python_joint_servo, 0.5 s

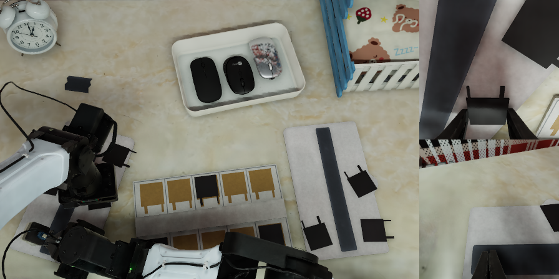R joints 77 140 87 21 3 2, 156 305 16, 26 82 -52, 95 -30 0, 0. L joints -16 95 50 -45 0 -26, 250 227 15, -1 0 -100, 15 -99 0, 43. Camera 10 13 868, 39 -1 -92, 0 -100 1
right.servo_j([1.342, 2.442, 1.525, 0.368, 0.057, 0.027])
right.gripper.move(0.000)
left.servo_j([-0.286, 1.664, 0.875, -0.787, 0.005, -0.445])
left.gripper.move(0.043)

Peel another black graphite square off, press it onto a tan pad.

right.servo_j([1.341, 2.453, 1.520, 0.329, 0.053, 0.031])
left.servo_j([-0.287, 1.553, 0.893, -0.823, 0.005, -0.442])
left.gripper.move(0.036)
